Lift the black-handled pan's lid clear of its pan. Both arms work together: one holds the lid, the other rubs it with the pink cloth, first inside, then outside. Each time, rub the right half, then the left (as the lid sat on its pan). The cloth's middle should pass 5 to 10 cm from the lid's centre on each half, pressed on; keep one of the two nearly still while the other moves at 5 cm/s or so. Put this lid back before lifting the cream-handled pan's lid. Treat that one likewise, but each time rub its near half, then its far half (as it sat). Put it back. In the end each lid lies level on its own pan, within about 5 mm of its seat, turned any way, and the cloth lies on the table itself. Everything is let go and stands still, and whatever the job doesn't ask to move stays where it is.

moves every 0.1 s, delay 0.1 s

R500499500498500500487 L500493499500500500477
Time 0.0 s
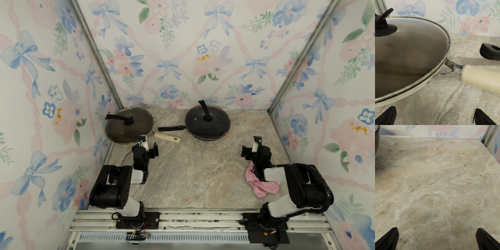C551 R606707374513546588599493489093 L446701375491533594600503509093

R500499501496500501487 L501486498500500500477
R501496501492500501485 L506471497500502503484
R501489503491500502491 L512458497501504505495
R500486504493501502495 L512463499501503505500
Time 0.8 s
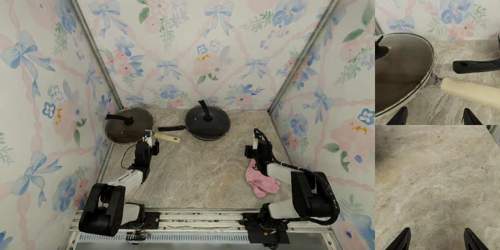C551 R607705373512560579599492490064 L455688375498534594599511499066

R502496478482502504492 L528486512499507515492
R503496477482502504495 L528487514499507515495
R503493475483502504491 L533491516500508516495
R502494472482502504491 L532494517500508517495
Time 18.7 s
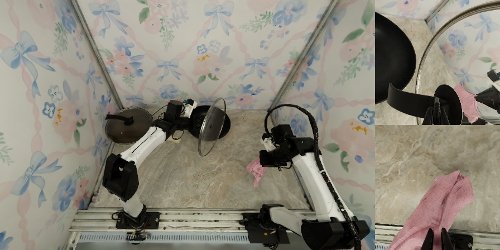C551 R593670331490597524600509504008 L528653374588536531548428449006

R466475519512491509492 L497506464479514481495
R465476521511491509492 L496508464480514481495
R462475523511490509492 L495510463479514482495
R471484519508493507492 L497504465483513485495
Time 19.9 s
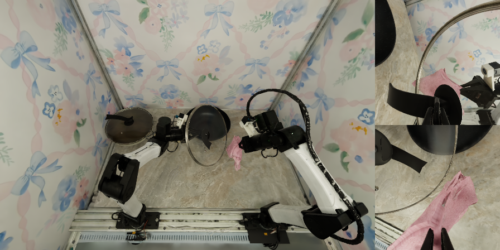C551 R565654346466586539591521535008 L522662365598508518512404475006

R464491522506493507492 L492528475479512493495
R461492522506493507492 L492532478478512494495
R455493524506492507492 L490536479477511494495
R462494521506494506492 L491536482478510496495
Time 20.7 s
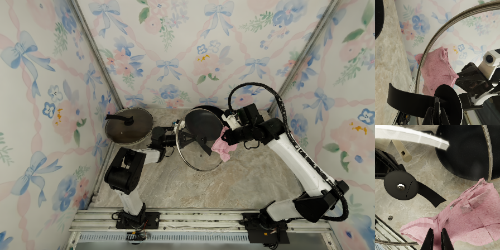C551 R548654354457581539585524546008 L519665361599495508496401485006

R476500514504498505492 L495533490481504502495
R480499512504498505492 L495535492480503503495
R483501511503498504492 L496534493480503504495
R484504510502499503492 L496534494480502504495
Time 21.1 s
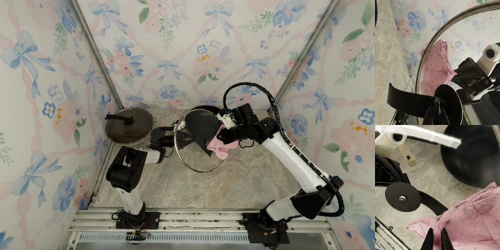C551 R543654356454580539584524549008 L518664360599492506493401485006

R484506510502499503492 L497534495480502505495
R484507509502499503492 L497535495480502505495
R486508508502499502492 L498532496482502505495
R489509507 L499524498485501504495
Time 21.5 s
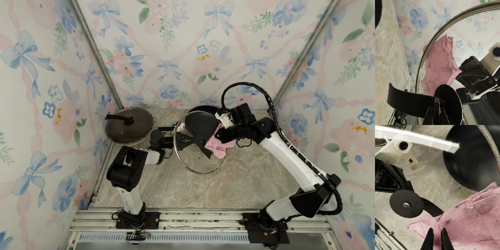C551 R541654357452578540583525550008 L518668358600493505494401491006

R491510506 L500515499490501503495
R492509506 L500507500494500501495
R493509505 L500503500
R493509505
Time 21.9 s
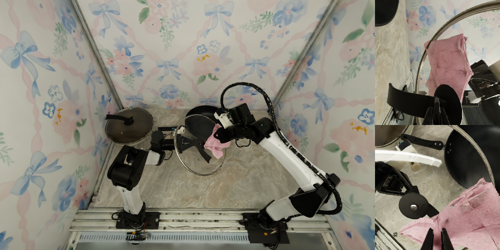C551 R540654358452578540583525550008 L518673358600496505496400502006

R493509505
R494508504
R496504503
R499500502
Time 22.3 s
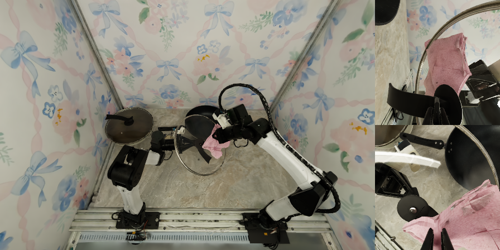C551 R539657359452578540583525550008 L517673358600497505496400503006

hold
hold
hold
hold
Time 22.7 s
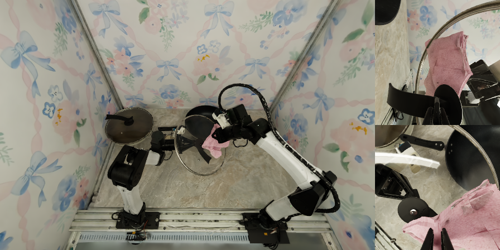C551 R538656359451578540582525551008 L517673358600497505497400503006

R499503500
R498505501
R498506501
R497506502
R496507502
R496507502
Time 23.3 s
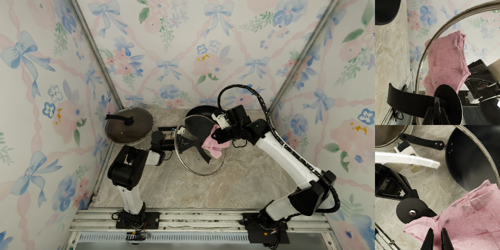C551 R538658359451577540582526551008 L517673358600497505497400503006

R495508502499500501492
R495508502
R496507502
R496508502
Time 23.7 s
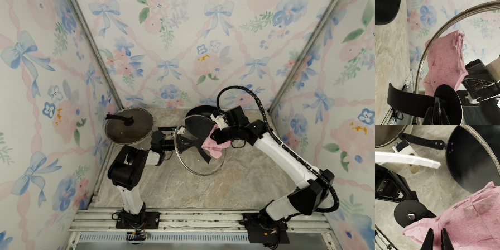C551 R537660360451577540582526550008 L517673358600497505497400503006

R495508502
R496507502
R495508502
R495509502
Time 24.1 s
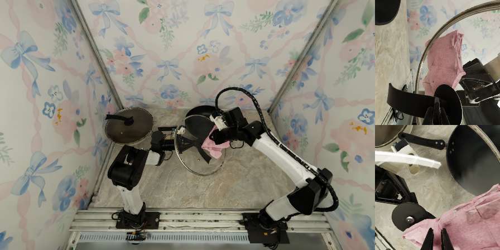C551 R536662360451577540582527550008 L517673358600497505496400503006

R496508502
R495509502500500501492
R495511502
R495510501 L500498499
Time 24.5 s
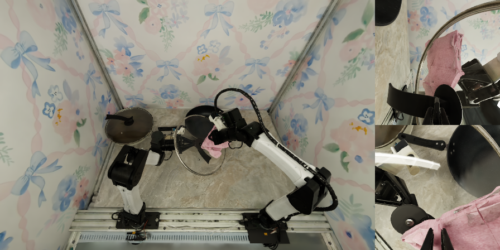C551 R535663361450576541582527550008 L517674358600497506497400504006

R495510501 L501496498
R495511500 L501495498
R495512500 L501495498
R496512499 L502495498
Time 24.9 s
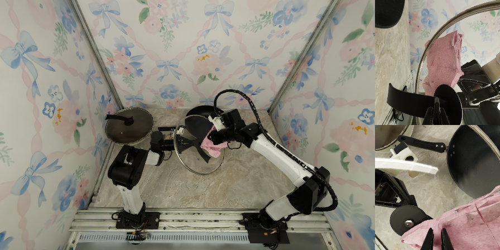C551 R534664362449575542582527550008 L516674359600497507497400504006

R497511498 L502495498
R500500500500500500492 L502495497502502500495
L502495497
L502495498
L502495498
R501499505 L502495498
R502498510 L501495498
R501496514499499499492 L501495498
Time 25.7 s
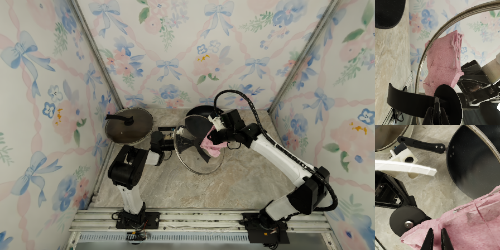C551 R534664363449575543582527550008 L516674359600497508497400505006

R499494516 L501495499
R497493516498498499492 L501495499
R495493513498498499492 L501496499
R492493510497498499492 L500497498
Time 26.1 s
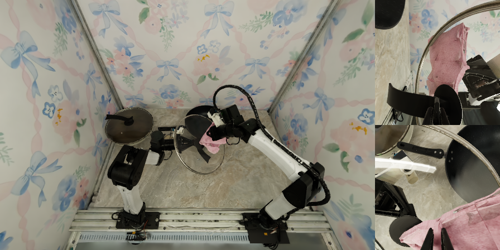C551 R533662367449575542582527550008 L517674359600497508497400505006

R491494508497497499492 L500498498
R489494506497497499492 L500499498
R488493505498498499492
R487493503
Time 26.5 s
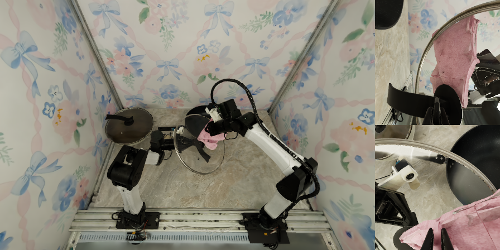C551 R531659371450576541582527550008 L517673359600497507497400504006

R485493500
R483494497
R482495496
R483497493
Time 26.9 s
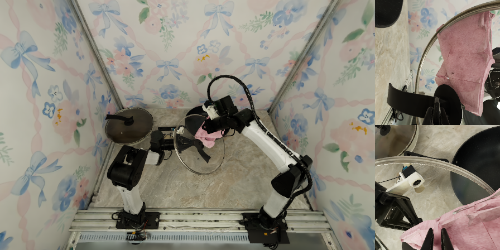C551 R526655371449576541582527551008 L517673359600497506497400504006

R484499491
R487503487
R489506485
R492509482 L500500502
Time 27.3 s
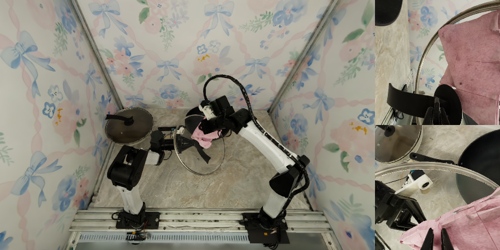C551 R523654370450576542582526551008 L517673358600497505497400504006

R494511478497499500492 L500500502
R496514475496497500492 L500500502
R499516475496497500492 L500500503
R503517480497498500492 L500500503
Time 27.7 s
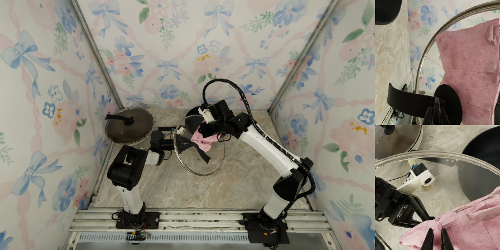C551 R522656365450575543582526550008 L517673358600497505497400503006

R506517482497498499492 L500500503
R508518485496498499492 L499500503
R510519486496498498492 L499500503
R512519488496498498492 L498500503
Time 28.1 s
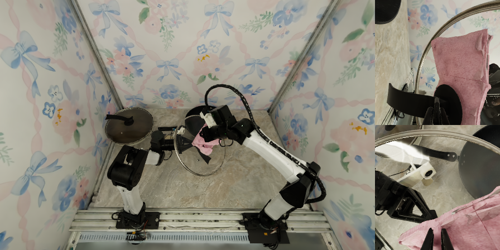C551 R524658361449574543582527551008 L517673358600497504497400503006

R513518491496498498492 L498500503
R513517492495498498492 L499500503
R510515493495498498492 L499500503
R511515494496498497492 L499500502
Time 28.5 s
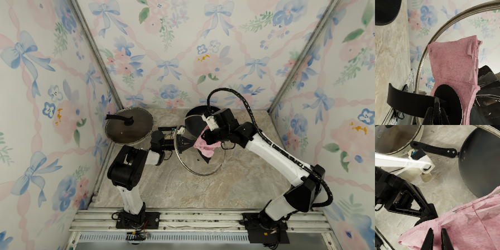C551 R526660360448574542581528551008 L517673358600497506497400503006

R511515494496498497492
R513515494496498497492
R514515495496499497492
R512513495497499496492
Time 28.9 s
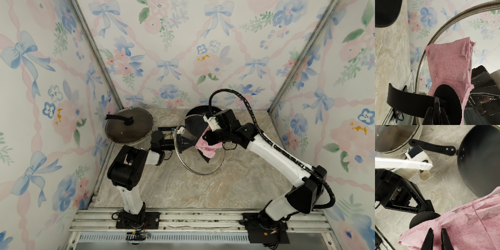C551 R528661360447574542581529551008 L517673359600497506497400503006

R509512495497499496492
R508511496497499496492
R508510496497499496492
R500500500500500500492
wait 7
R499503493
R498505486
R498506480499500498492
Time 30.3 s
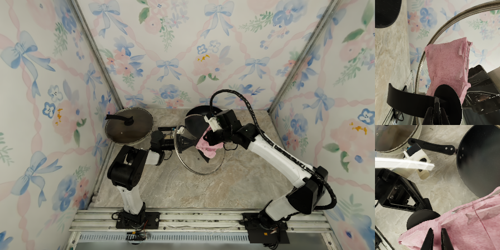C551 R528661359447574542581529551008 L517673359600497506497400503006

R497508476
R496509475498500497492
R497511474497500497492 L500501503
R496510474497500498492 L500501503
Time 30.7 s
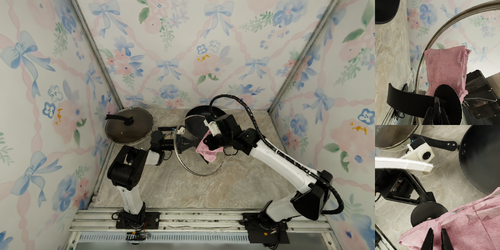C551 R528662354448574543581527552008 L517673358600497504497400502006

R496510474497501498492 L500501503
R495509475497501498492 L500501503
R494507477 L500501503
R493506478 L499501503
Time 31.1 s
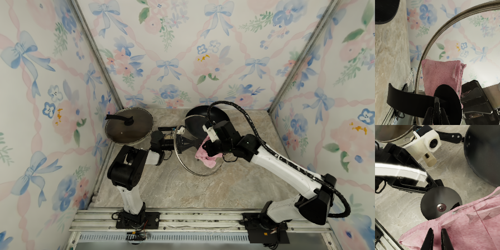C551 R526663347450575543582525551008 L517673358600497504497400502006

R493506478 L500501503
R492506476497499500492 L500501503
R491506475497499500492 L500501502
R492506475497499499492 L500501503
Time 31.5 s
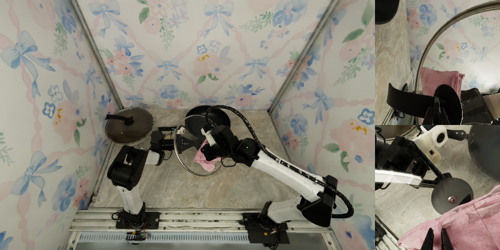C551 R524663342450575544582525551008 L517673358600497504497400502006

R491505476497499499492 L500501502
R492505476496500499492 L500501502
R493506475496500499492 L500501503
R493506474496499499492 L500501502
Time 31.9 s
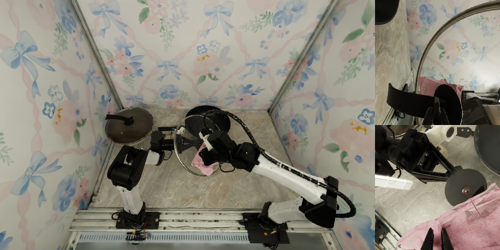C551 R522663337450574545582524551008 L517673358600497504497400501006

R493506474496499499492 L500501502
R493506475496499499492 L500501502
R493506475496499499492 L499501502
R491504476495499499492 L499501502
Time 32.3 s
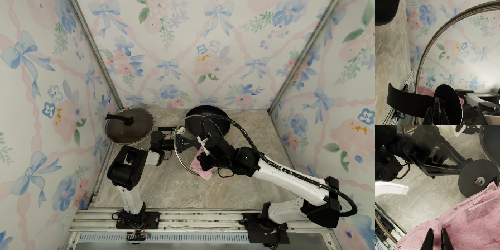C551 R519662332450574545582524551008 L517673358600497504497400501006

R490503476495499499492
R487500479495499499492
R484497481495498499492
R481496485495498500492
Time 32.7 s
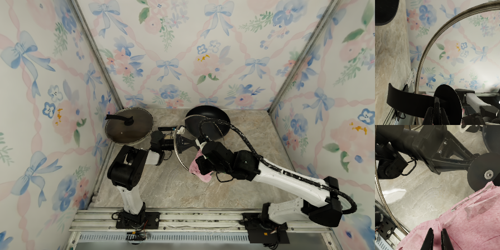C551 R517661328451574546583523551008 L517673358600497504497400501006

R480494488495498500492
R478492491495498501492
R476490493496498502492
R476489495497498503492
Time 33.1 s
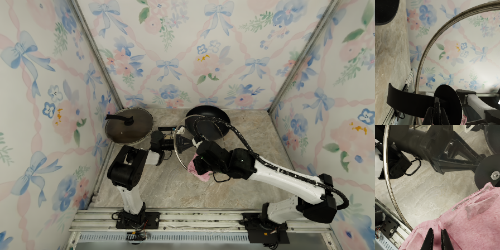C551 R515659327454577545584521549008 L517673358600497504497400502006

R474486497497497505492
R472484500498497506492 L502501500
R471482503498496507492 L502501499
R472481507499496508492 L502501499
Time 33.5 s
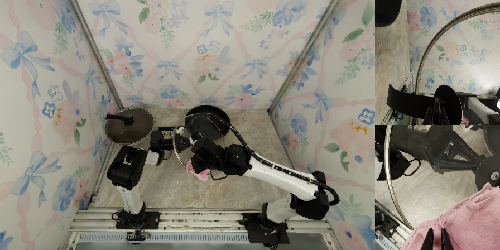C551 R513658328458579544586518548008 L516673359600497506496400504006

R473479511499496509492 L502501498
R475480515500497510492 L503501496503502501495
R477480517501497511492 L503501494504503501495
R481483518502497511492 L504502491504504501495
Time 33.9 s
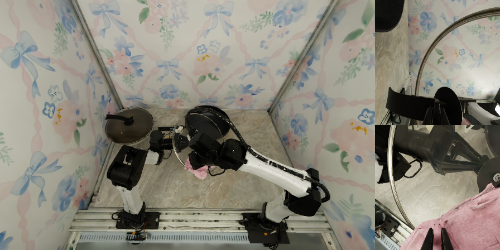C551 R511657330459581541586518548008 L516673361599497510496400506006

R485485519503497511492 L504501490505505501495
R488487518503497511492 L504501488505506501495
R491490518504498511492 L505501486505508501495
R494492515505499511492 L505501484506509501495
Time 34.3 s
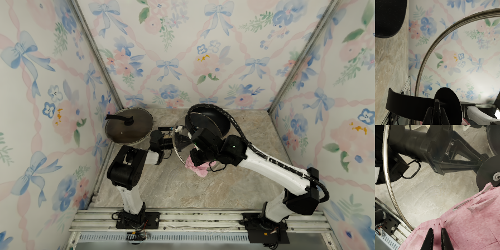C551 R513658333458583538585521549008 L516673363599497514496400507006

R496492511506499511492 L505501483506509501495
R499492506505498510492 L505501484505509501495
R503495503504498507492 L503501485504509501495
R505498500504498506492 L501501488503507501495
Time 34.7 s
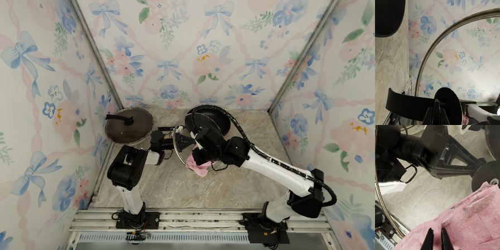C551 R515660335453579539583524550008 L517673361599497511496400504006

R507500498503499505492 L499500491502505501495
R507500496503499504492 L499500494501503500495
R505499496503499503492 L499500497
R503498496502499503492
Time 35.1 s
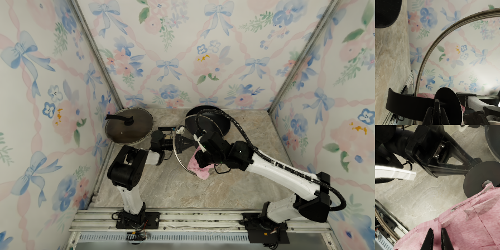C551 R517663333452578540583525550008 L517673358600497505497400502006

R501496498502499503492
R501497497502500502492
R502498495 L499501501
R503499493 L499501501
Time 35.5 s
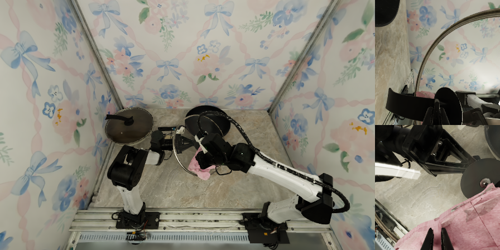C551 R518663333451577540582526550008 L517673358600497505497400501006

R503500492 L499501501
R502499494 L499502501
R501498496 L499502501
R500498498 L499502501
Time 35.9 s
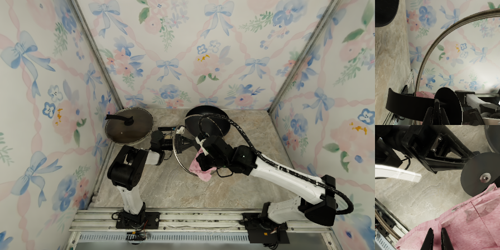C551 R519664331451577541582526551008 L517673358600496505496400501006

R500498498 L500502500
R500500500 L500502501
hold
hold
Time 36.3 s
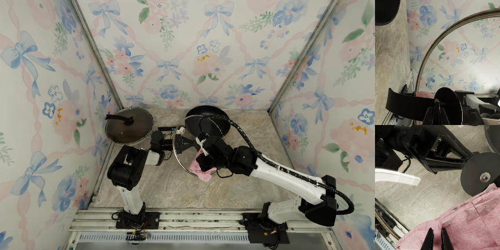C551 R519664331451577541582526551008 L517673358600497505497400502006

hold
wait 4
R502495499 L501500500502499501495
R505491498 L503500499505498502495
R512480499 L507499497510497506495
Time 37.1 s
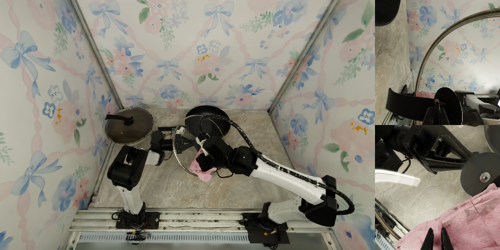C551 R519664331451577541582526551008 L517673358600497506497400502006

R519468500502500500492 L512498494515496508495
R525457503503500501492 L516496492519496511495
R530451506505500502492 L517498490520497512495
R530455505505499501492 L515502492519498513495
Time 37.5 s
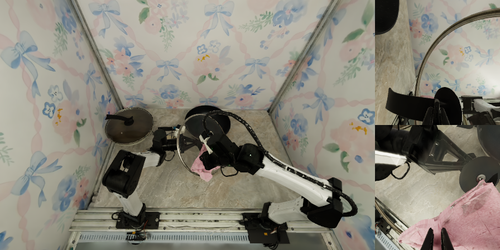C551 R523658331452577543583525550008 L521671358599502513503400491006

R531460504505498500492 L515500493519499513495
R532463503504498499492 L515495493520501513495
R532465503504498499492 L516488493521502512495
R534464502505498499492 L517479492523504511495
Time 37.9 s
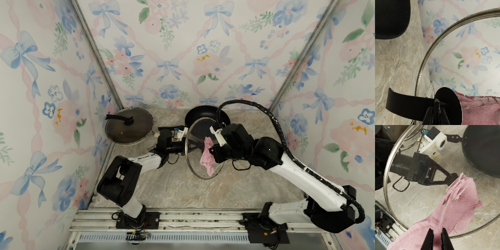C551 R533647334452575547584523549008 L525675356597516520519403483006

R536464500506497499492 L517474491525505510495
R538465499506497499492 L517472490525506510495
R539465498507497499492 L517471489524506510495
R539467497507496499492 L516469488524506510495
